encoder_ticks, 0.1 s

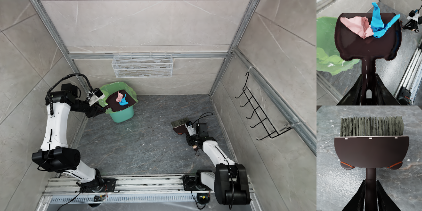R joints -1 68 30 -20 -12 -19, 280 -279 63, 52 19 -83, 35 -94 1, 22. L joints 12 93 109 -86 37 56, 338 271 317, 38 -54 -75, -79 -61 4, 29. Camera -121 -51 902, 64 -1 -77, -1 -100 0
2038,2823,2391,1819,1914,1834,22,2181,3107,3291,1064,2472,2685,29

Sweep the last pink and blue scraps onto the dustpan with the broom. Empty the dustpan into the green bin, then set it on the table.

2028,2834,2365,1922,1914,1870,0,2231,3131,3355,1117,2491,2644,0
